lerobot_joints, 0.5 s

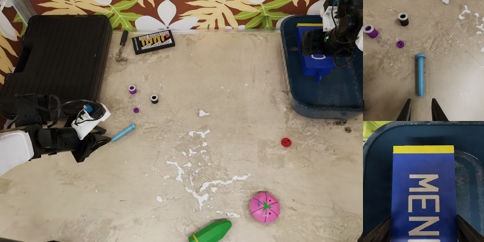R joints -3 138 122 -42 -1 -1, 595 -330 82, 51 -1 -86, -2 -100 0, 81. L joints 12 90 40 -16 39 56, 322 264 49, 42 -56 -71, -80 -61 0, 27. Camera 18 24 703, 47 5 -88, 3 -100 -4
{"right_j1.pos": -2.9, "right_j2.pos": 137.6, "right_j3.pos": 121.8, "right_j4.pos": -42.2, "right_j5.pos": -1.0, "right_j6.pos": -1.5, "right_grip.pos": 87, "left_j1.pos": 12.0, "left_j2.pos": 90.2, "left_j3.pos": 40.4, "left_j4.pos": -16.2, "left_j5.pos": 39.4, "left_j6.pos": 55.6, "left_grip.pos": 29}

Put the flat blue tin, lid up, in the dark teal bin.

{"right_j1.pos": -3.0, "right_j2.pos": 139.3, "right_j3.pos": 118.2, "right_j4.pos": -38.2, "right_j5.pos": -1.1, "right_j6.pos": -1.6, "right_grip.pos": 75, "left_j1.pos": 12.0, "left_j2.pos": 90.2, "left_j3.pos": 40.4, "left_j4.pos": -16.2, "left_j5.pos": 39.4, "left_j6.pos": 55.5, "left_grip.pos": 29}
